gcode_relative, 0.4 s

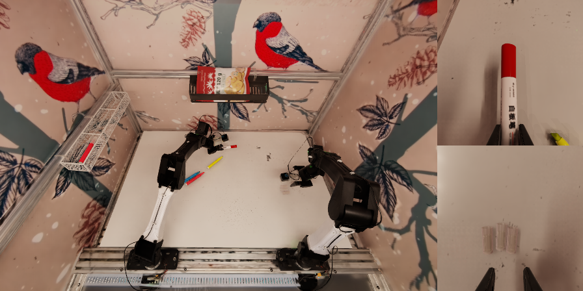R 322 -325 76, 10 29 -95, 98 15 15, 27. L 569 24 43, 26 -70 -67, -96 -14 -23, 15. Camera -100 46 874, 64 0 -77, 0 -100 1

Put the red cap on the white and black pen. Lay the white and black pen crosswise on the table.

T1 G91 G1 X0.9 Y-1.0 Z-11.4 A-0.1 B-0.1 C0.1 S27.0
T2 G91 G1 X-0.8 Y0.1 Z-7.7 A0.3 B0.9 C-0.1 S0.0
